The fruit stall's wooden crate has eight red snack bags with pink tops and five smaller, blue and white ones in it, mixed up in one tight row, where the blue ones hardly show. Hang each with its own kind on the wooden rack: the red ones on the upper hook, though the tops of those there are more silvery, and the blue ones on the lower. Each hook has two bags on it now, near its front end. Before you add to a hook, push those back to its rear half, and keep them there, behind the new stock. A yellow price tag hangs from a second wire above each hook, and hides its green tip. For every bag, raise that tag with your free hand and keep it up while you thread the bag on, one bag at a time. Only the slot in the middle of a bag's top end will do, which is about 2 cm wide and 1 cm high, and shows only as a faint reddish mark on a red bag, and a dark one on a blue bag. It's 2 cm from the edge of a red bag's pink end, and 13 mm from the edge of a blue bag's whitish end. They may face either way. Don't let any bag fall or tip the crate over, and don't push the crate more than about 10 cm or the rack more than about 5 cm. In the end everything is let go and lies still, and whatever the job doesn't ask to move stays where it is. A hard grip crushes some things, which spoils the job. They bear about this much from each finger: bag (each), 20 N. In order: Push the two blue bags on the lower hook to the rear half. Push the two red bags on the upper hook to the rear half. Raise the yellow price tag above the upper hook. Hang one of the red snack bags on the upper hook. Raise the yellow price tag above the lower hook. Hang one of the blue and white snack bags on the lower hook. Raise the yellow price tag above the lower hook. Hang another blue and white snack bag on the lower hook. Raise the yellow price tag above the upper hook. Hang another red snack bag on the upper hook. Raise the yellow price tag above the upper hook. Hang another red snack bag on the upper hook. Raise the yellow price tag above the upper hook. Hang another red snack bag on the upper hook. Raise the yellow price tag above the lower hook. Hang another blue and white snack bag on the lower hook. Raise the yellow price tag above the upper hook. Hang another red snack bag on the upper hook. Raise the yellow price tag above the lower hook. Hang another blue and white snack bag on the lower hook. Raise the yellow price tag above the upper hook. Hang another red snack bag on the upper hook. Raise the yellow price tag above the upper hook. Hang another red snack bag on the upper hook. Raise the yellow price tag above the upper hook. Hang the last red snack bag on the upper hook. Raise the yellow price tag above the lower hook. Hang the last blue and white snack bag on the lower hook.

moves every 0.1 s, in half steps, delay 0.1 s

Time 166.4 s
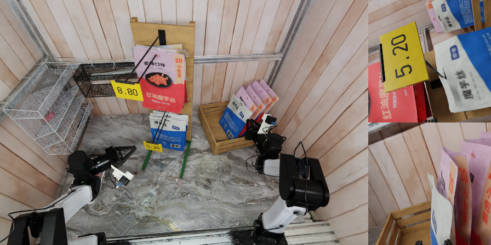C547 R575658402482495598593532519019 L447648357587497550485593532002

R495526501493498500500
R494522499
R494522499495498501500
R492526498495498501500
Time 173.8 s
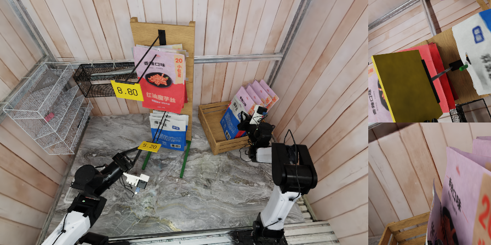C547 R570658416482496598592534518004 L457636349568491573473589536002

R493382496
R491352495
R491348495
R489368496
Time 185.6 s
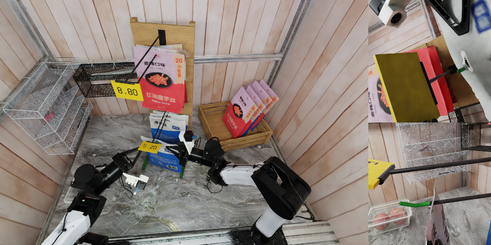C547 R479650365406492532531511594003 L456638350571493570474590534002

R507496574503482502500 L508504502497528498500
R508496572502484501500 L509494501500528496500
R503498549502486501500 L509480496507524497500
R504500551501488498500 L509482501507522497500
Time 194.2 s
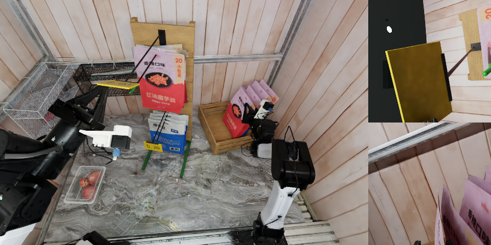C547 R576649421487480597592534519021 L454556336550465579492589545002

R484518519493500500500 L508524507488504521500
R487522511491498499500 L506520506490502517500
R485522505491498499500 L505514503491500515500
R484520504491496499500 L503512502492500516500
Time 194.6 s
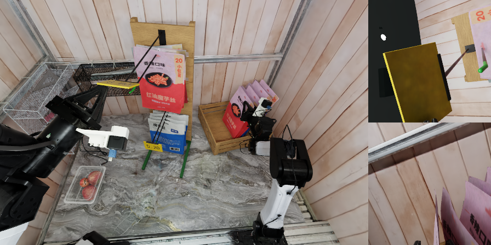C547 R575649424489481597592535518021 L454556336553471580486590542002

R482518503494496499500 L501512503492500516500
R482516503494496499500 L500512504492500516500
R485514502494496499500 L502516508492500514500
R489512503 L507522509492500509500
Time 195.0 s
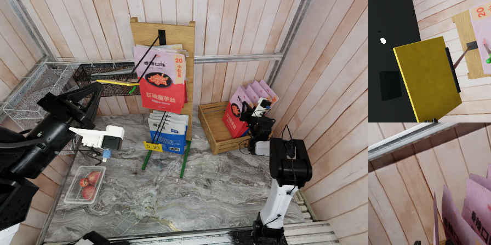C547 R574650424488482598592535518021 L453553334554473580481589542002

R495510501 L509526512491500507500
R497504501 L509526512491502507500
L506524513492500505500
L509522512494502506500
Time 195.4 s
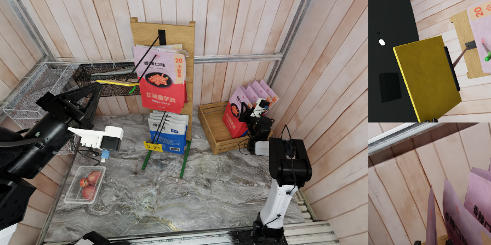C547 R573651424488484598592535517021 L453554334554475580479589542002

L507520511495502504500
L507518511495502504500
L505514508
L501506505
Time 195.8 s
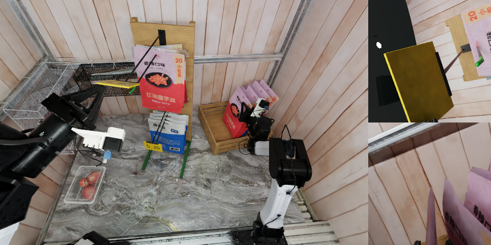C547 R573651424488484598592535517021 L454556335555477580478589540002

hold
hold
hold
hold
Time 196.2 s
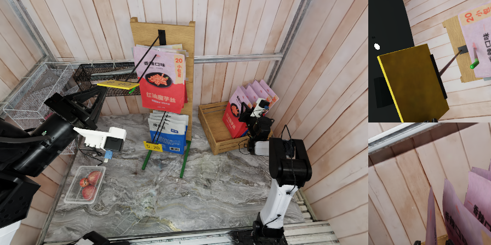C547 R573651424488484598592535517021 L454557336555479580478589539002

R500498500502500501485
R500498500502500501485
R500496500502500501494
R499488497
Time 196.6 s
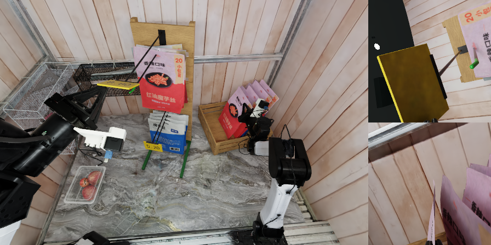C547 R574653425488486598592535516003 L454557336555479581478589539002

R499488497
R499488497
R499488497
R499488497
R499488497
R499488497
R499488497
R499488497
R499488497
R499490497
R499490497
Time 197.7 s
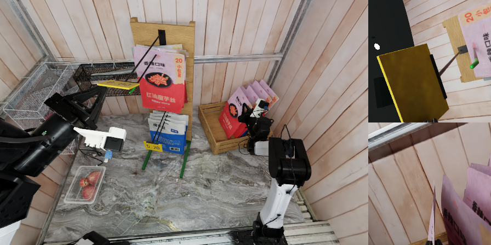C547 R573653425487486598592535517003 L454557336555479581478589539002

R502490497
R504490498
R504490498
R504490498
R504490498
R504490498
R503490499
R501490498
R501492498
R503492499
R501492498
R503492499
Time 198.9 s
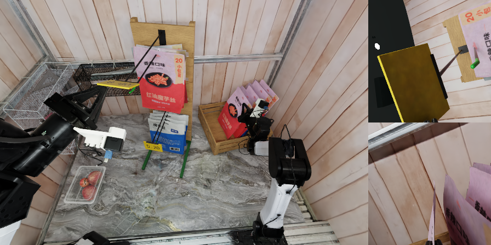C547 R573652425486485598592536518003 L454557336555478580478589539002

R503494499
R501496498
R501496498
R501476498
R500456500
R496418500
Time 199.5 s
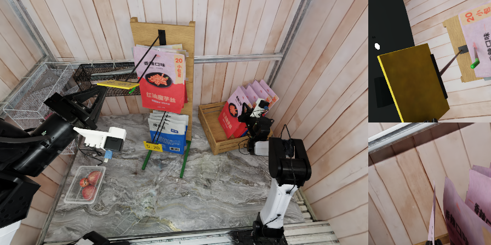C547 R573651424487484598592536518003 L454557336555478580478589539002

R492388502
R489366507
R488360509
R487376506494500499500
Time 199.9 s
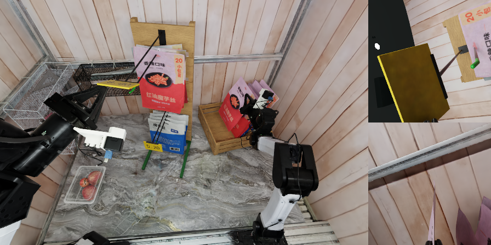C547 R572633424487480597592535520003 L454557336555478580478589539002

R485396505487498499500
R475430476486492496500
R463450445487484495500
R458472426490478494500
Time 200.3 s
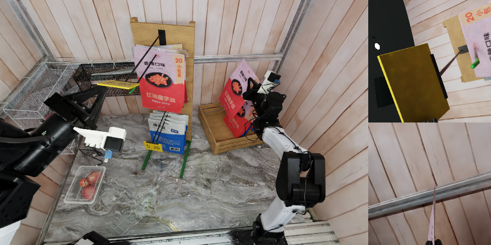C547 R569612421486477596592534522003 L454557336555478580478589539002

R452484420491474492500
R451498426491472492500
R461516456490478494500
R461516456490478494500
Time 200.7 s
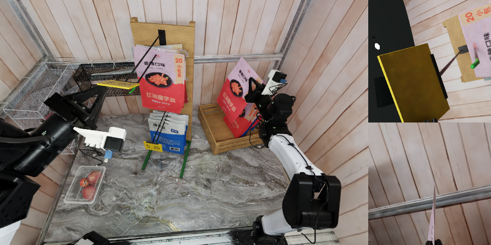C547 R564603407476475594590530532003 L454557336555478580478589539002

R460514450490478494500
R455506436491476492500
R461502449494480494500
R462496447494478494500
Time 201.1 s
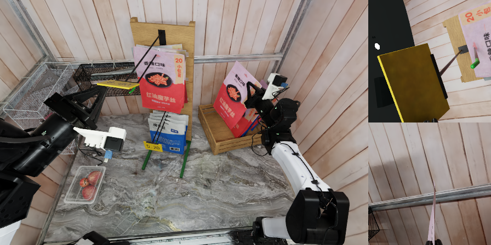C547 R559601398467476591587528540003 L454557336555478580478589539002

R462504447494478494500
R458510438490476494500
R467516454490480494500
R463510452490480494500
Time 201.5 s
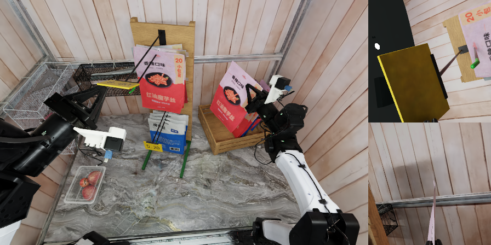C547 R554595387458473587584524548003 L454557336555478580478589539002

R463512452490478494500
R458514442487476495500
R466518459487480495500
R465516458487480495500
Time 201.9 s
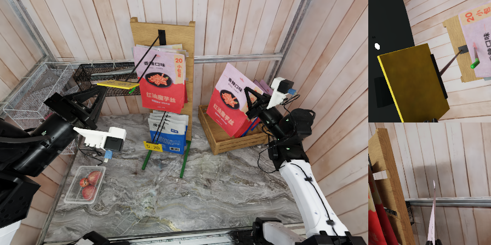C547 R548590375448470580579519558003 L454557336555478580478589539002

R463518457487480495500
R458518449485478493500
R468522464484482495500
R463518464485480493500
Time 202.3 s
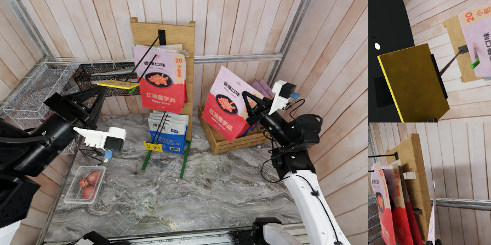C547 R544587366442469575575516565003 L454557336555478580478589539002

R459520466485480493500
R450514456485476493500
R463512468487482495500
R461504467489482491500
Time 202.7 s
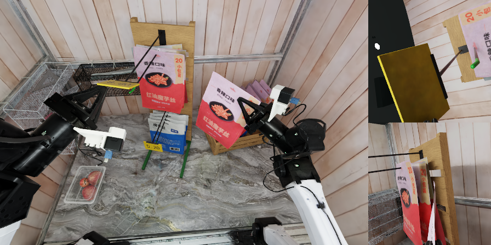C547 R537585357433470568568514572003 L454557336555478580478589539002

R457500467491482492500
R444494457492478490500
R457498470493484491500
R458496473495484490500
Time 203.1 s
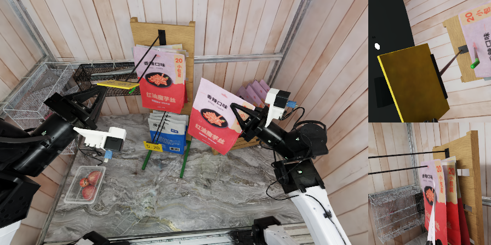C547 R530583348425471559559512580003 L454557336555478580478589539002

R453498474495484490500
R439496466494480487500
R453502481492486490500
R457500486495490490500
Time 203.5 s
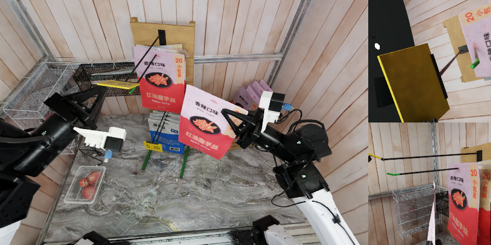C547 R521579339417471547547508588003 L454557336555478580478589539002

R452502487495490490500
R438498479496486488500
R450502491494490487500
R448502497494494487500
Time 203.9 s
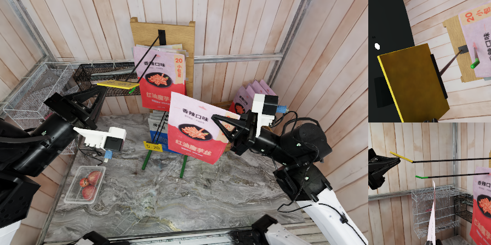C547 R514576330411471536536505593003 L454557336555478580478589539002

R438504498495494485500
R429502495497490486500
R417502502498490485500
R413500513499494486500
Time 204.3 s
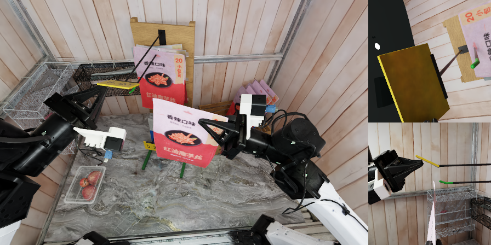C547 R505573325407473527527503596003 L454557336555478580478589539002

R423502519498498487500
R421504530498502487500
R418502540497504489500
R424500538498504492500
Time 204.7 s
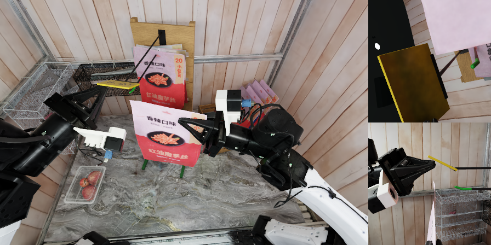C547 R493571325405476521522501598003 L454557336555478580478589539002

R419502545498506492500
R424500545500506493500
R426492542502506497500
R448496532502504497500
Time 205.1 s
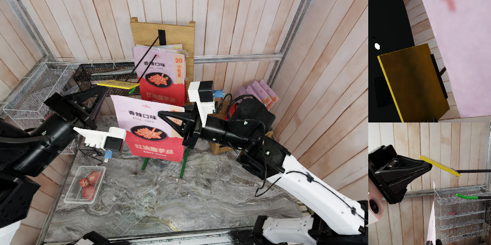C547 R481570330405478522522502597003 L454557336555478580478589539002

R456496527
R460492525
R458490524
R457498521
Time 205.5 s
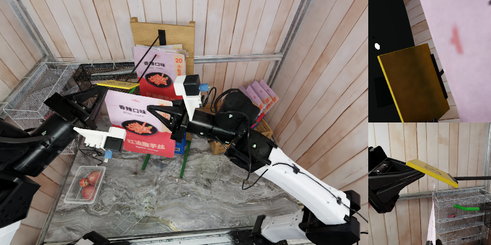C547 R475569333405478523523502597003 L454557336555478580478589539002

R462504521
R465504519
R468502518
R469500516
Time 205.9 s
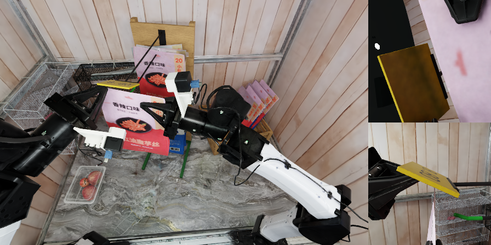C547 R472568335405479523523502597003 L454557336555478580478589539002

R467500515
R472504516
R476506513
R481508512
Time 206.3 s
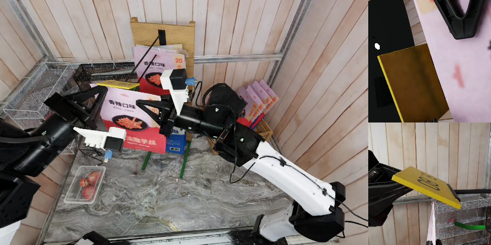C547 R469567335405478523523502597003 L454557336555478580478589539002

R482508510
R482508510
R482508510
R485508510
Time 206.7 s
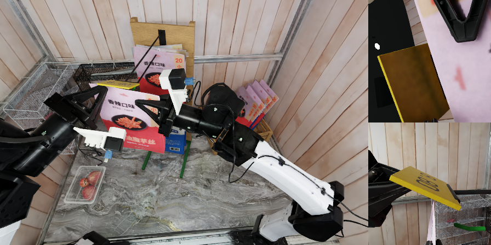C547 R469567336405478523523502597003 L454557336555478580478589539002

R491508507
R496506502
hold
hold
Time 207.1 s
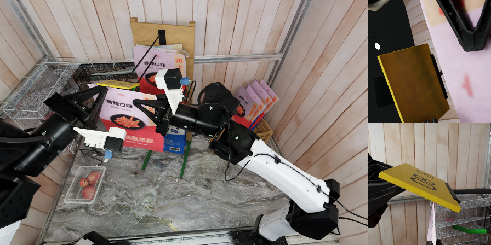C547 R467568337405479523524501597003 L454557336555478580478589539002

hold
hold
hold
hold
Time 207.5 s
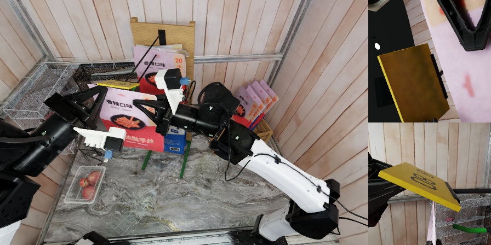C547 R467568337405479524524501597003 L454557336555478580478589539002

R500504504
R500508507498502499500
R501510510
R499510509
R499510509
R499510509
R499510509
R499510509
R499510506
R497510505
R498508503
R498504503
